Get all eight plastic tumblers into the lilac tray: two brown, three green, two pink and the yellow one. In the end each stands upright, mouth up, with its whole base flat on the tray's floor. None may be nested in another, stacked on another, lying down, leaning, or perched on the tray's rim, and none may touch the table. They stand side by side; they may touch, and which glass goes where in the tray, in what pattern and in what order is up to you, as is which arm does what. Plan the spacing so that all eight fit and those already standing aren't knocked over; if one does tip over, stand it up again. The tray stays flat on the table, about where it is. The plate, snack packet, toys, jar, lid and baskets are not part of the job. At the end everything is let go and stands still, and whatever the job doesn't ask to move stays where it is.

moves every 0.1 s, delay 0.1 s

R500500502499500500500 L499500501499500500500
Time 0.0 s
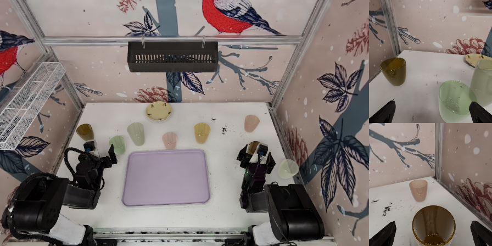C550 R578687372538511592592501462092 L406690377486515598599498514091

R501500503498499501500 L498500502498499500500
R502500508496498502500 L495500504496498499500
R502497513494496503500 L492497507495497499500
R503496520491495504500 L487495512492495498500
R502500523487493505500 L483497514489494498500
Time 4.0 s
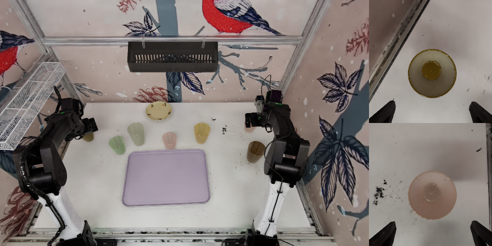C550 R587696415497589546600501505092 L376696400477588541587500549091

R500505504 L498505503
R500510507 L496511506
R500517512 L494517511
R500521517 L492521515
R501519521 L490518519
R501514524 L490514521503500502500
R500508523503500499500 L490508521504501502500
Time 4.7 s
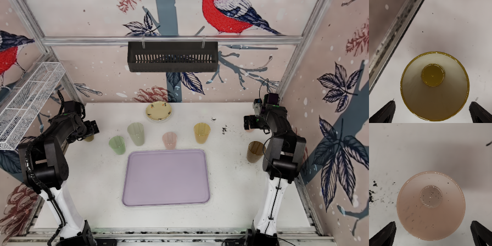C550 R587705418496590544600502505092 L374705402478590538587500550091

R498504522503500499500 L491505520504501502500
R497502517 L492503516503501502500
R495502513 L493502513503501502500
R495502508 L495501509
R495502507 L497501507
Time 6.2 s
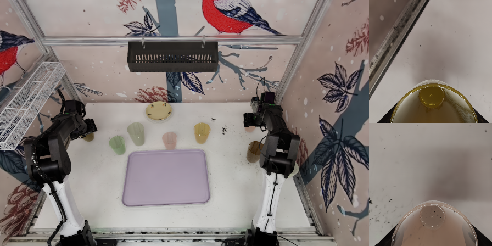C550 R587708425496589546600502505071 L371708409477588541587500550071

R502501500500500499474 L500500500500500501474
R501498500 L500496500
R501495501 L500493500
R500487499 L501484497
R499479498 L502476494
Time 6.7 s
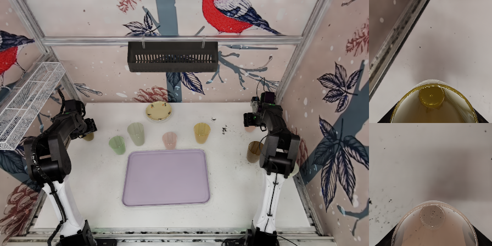C550 R587708425497589546600501505071 L370707410477588541587500549071

R493470490 L508470481499503500490
R487463483500498500490 L513462469499506500490
R481462474500497500490 L519460459500509500490
R477457468502496500490 L522463453501511500490
R477455467503496500490 L523472453501512500490
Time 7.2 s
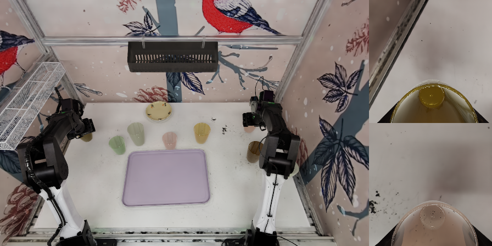C550 R583705421496590543600501506071 L373700402478588541589501545071

R477460468504496500490 L523483453500512499490
R477468468504496500490 L523488455501512499490
R476475467503497500490 L523489457502513499490
R476476469504497500490 L524488458503513500490
R476475471505497500490 L524487460504513500490
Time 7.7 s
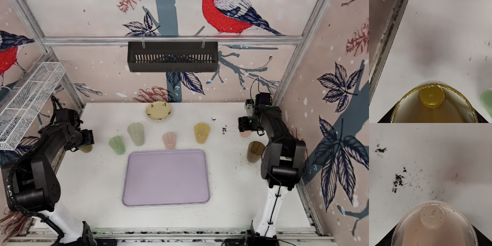C550 R573698407493591541599502512071 L382696382485590542595501531071

R476475472506497500490 L524488460504513500490
R475475473506497499490 L528490461503513499490
R474477474506497499490 L532492463503513499490
R473478475505498500490 L535494463502513499490
R472480476505498500490 L541496464501514499490
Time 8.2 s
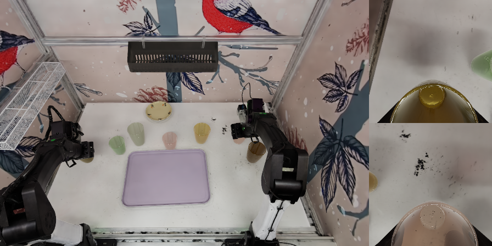C550 R563695397491590542599502517071 L389693369490588546598501519071

R471480478505498500490 L544497466500514498490
R470481478504498500490 L545499466499513498490
R469482480504499500490 L546501469498512498490
R469483481504499500490 L547502472497512498490
R470484480504499500490 L546503474497510498490
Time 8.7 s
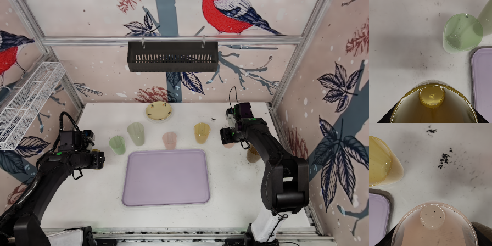C550 R549692389489590542597501523071 L405691359499587550600501500071

R470484483504499501490 L545503478497509499490
R469484485504500501490 L544503481498507499490
R469484487503500501490 L543503485498507499490
R468486487503500500490 L541503488498506499490
R469486488503500500490 L540502492498505500490
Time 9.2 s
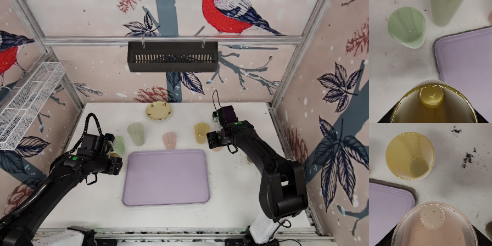C550 R532691383487590542596501528071 L427691354510587548598500480071

R469486489503500500490 L540502496498505500490
R470490491503500501490 L541499500500506499490
R470493493503500501490 L542496503502506499490
R470497495502500501490 L543495505503506498490
R480497499 L530494505503503498490
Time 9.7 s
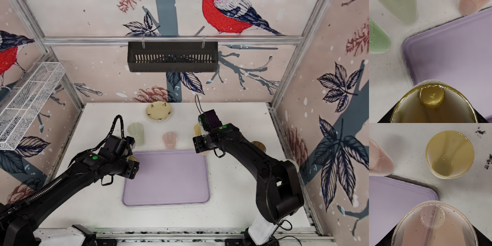C550 R519691379485590542595501532071 L443694353514589543595501468071

R484505501503501500490 L528498505503502498490
R486511502504501500490 L531502505503503498490
R484517501504500501490 L537506505502505499490
R488517498 L531503504502504498490
R495519499 L520505505503500498490
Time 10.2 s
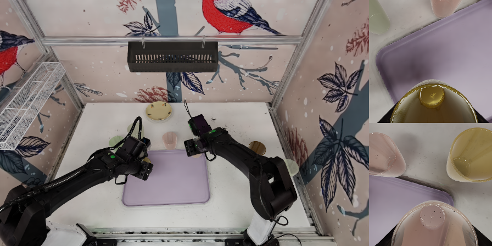C550 R511696377484589542594501534071 L456697354517590541591501459071

R499515502 L513507504504498497490
R500515503503501500490 L510511503503498498490
R500514502 L509515500
R500508501 L504513498
R500506501 L501511497
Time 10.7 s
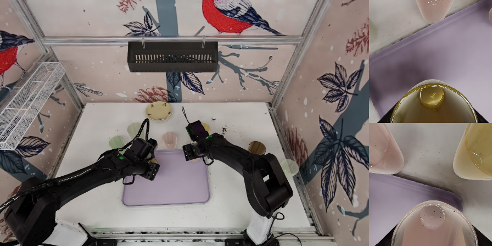C550 R510704377484589542594501534071 L462702356519588543591500458071

R501505501 L500510496
R502507500 L499511495
R503508499 L499513495
R502507499 L499512495
R502506499 L499511495
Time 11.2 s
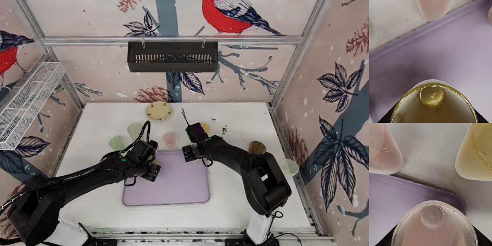C550 R509706378484589543594501534071 L462704356519588543591500459071

R502506499 L499510495
R503504499 L499507495
R503502499 L499506495
R503501499 L499504495
R503501498 L498504494
